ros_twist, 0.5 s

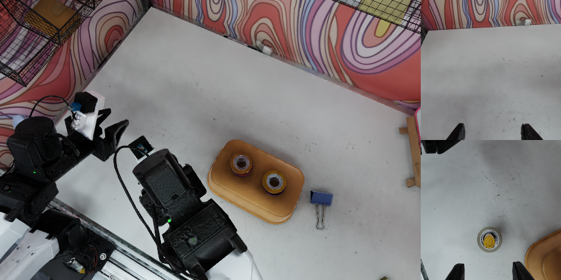R 207 134 195, 25 54 -81, 91 -42 0, 40. L 279 315 176, 91 -6 -41, -7 -100 -1, 45. Camera 142 -12 742, 32 18 -93, 47 -88 -1

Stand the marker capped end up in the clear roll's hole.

finished: true
